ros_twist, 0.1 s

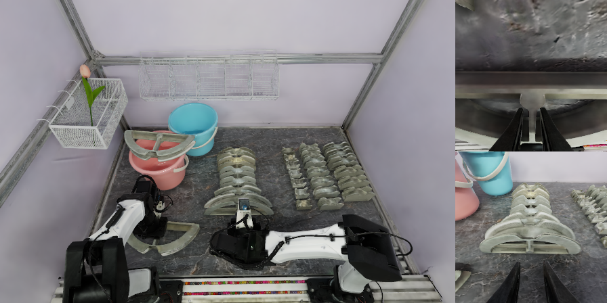R 209 8 117, 88 1 -48, 1 -100 0, 33. L 179 314 27, -1 0 -100, -9 -100 0, 26. Camera -122 62 864, 64 -1 -77, -1 -100 0

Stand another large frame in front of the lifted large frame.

right_twist: {linear: {x: 0.000, y: 0.000, z: 0.000}, angular: {x: 0.00, y: 0.00, z: 0.00}}
right_gripper: {position: 0.034}
left_twist: {linear: {x: -0.002, y: 0.009, z: -0.005}, angular: {x: -0.03, y: 0.02, z: 0.03}}
left_gripper: {position: 0.025}
